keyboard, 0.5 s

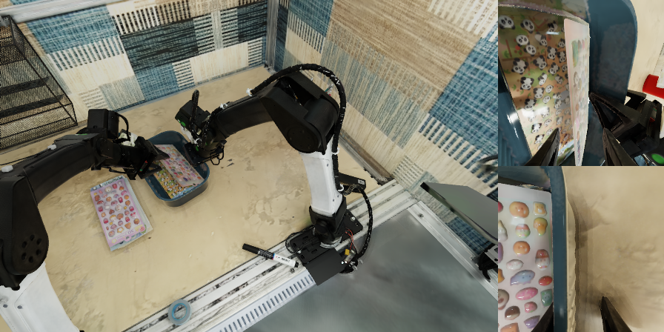R -164 678 514, -37 90 23, 79 17 59, 41. L -254 620 461, 51 75 42, 59 -66 46, 41. Camera 701, 0 81 58, 100 0 0

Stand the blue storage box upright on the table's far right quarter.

R> a3 f1 s8 x24 L> d2 f4 w1 l1 x5
